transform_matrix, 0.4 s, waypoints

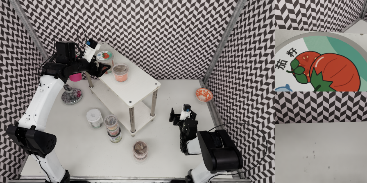R 377 -297 127, 98 -3 -18, -4 -100 0, 90. L 479 127 401, 66 -62 -42, -69 -72 -1, 89. Camera -107 -48 883, 64 0 -77, 0 -100 -1
right matrix: 0.179 -0.036 0.983 0.377 -0.011 -0.999 -0.035 -0.297 0.984 -0.004 -0.179 0.127; gripper: 0.090
left matrix: 0.298 -0.689 0.660 0.479 -0.300 -0.724 -0.621 0.127 0.906 -0.012 -0.423 0.401; gripper: 0.089

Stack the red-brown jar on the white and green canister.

right matrix: 0.178 -0.037 0.983 0.377 -0.011 -0.999 -0.035 -0.297 0.984 -0.004 -0.179 0.127
left matrix: 0.296 -0.683 0.668 0.493 -0.290 -0.730 -0.619 0.116 0.910 -0.010 -0.414 0.396; gripper: 0.090
